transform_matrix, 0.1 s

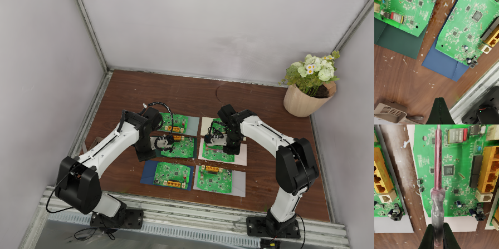R 292 -140 64, -2 -1 -100, 99 -15 -2, 12. L 221 206 121, -1 1 -100, -91 -41 0, 2. Camera -149 36 959, 54 2 -84, 5 -100 2
right matrix: 0.155 0.988 -0.017 0.292 0.988 -0.155 -0.012 -0.140 -0.015 -0.015 -1.000 0.064; gripper: 0.012
left matrix: 0.408 -0.913 -0.010 0.221 -0.913 -0.408 0.010 0.206 -0.013 0.005 -1.000 0.121; gripper: 0.002

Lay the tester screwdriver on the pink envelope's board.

right matrix: 0.111 0.994 -0.004 0.294 0.994 -0.111 -0.014 -0.133 -0.014 -0.003 -1.000 0.048; gripper: 0.006
